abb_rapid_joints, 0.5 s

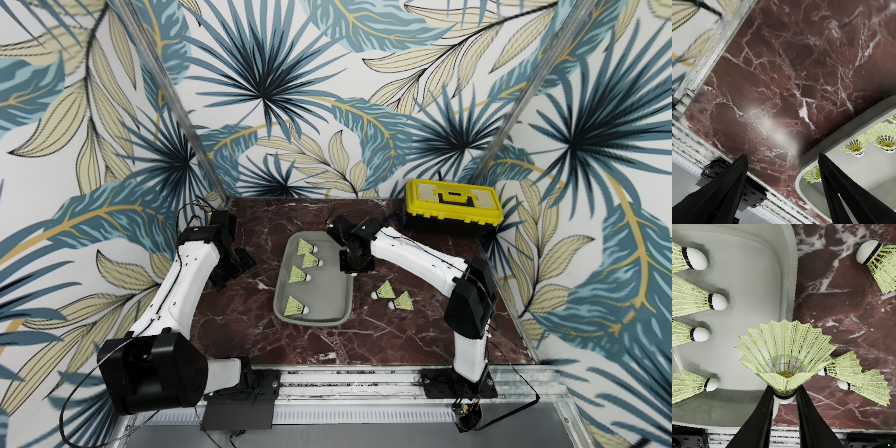R joints 46 116 102 -70 7 44, 300 -15 125, 15 1 -99, 3 -100 -1, 24. L joints 5 81 70 -72 -6 -39, 261 344 159, 12 11 -99, 70 -72 0, 74. Camera -43 58 798, 62 -2 -78, -1 -100 2
T_ROB_R: MoveAbsJ [46.4,115.6,102.2,-69.7,7.1,43.8], vmax, fine, tool0;
T_ROB_R: g_MoveTo 23.8;
T_ROB_L: MoveAbsJ [4.8,80.9,70.5,-71.8,-5.5,-39.0], vmax, fine, tool0;
T_ROB_L: g_MoveTo 73.5;

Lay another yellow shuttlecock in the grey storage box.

T_ROB_R: MoveAbsJ [50.3,121.9,109.5,-70.5,2.6,19.1], vmax, fine, tool0;
T_ROB_R: g_MoveTo 12.0;
T_ROB_L: g_MoveTo 73.9;
